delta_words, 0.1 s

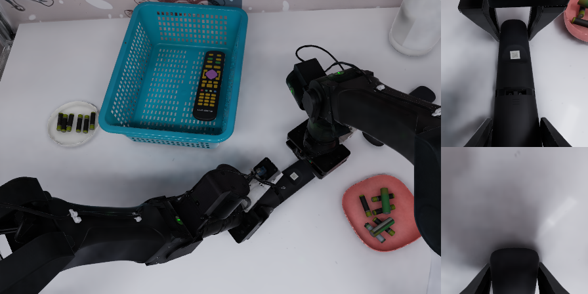R 160 710 338, 2 100 0, 60 -1 -80, 47. L 48 698 257, 60 67 43, 59 0 -81, 49. Camera 724, -3 88 47, 100 3 0

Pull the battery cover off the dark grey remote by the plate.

R right 16 down 10 away 11 tipaway 2 tipright 3 close 45 L left 17 up 1 near 13 tipnear 1 tipleft 2 close 43
